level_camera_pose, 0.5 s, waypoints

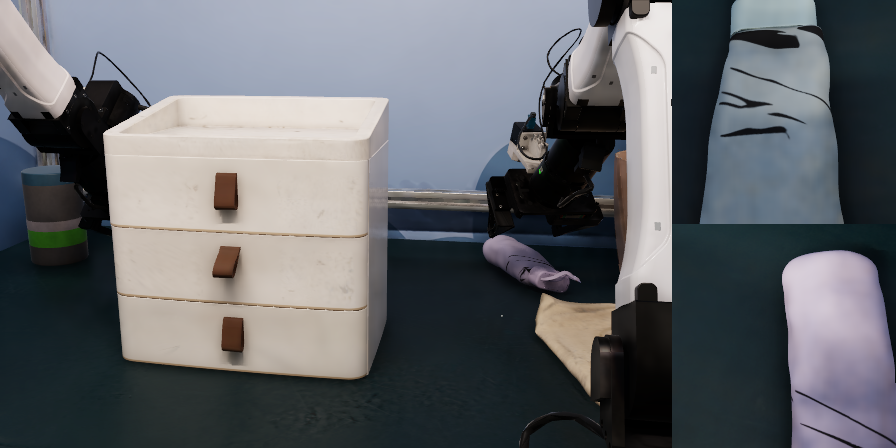R 251 227 892, -14 72 68, 98 2 18, 86. L -267 250 960, 20 72 67, 96 -1 -28, 88. Camera 314, 0 24 97, 100 0 0
R563557473486572568598502518086 L433562490520572567596499472088

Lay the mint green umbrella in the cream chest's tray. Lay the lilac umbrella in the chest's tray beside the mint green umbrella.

R563558474488572568599501516088 L433558490523566572595500470089
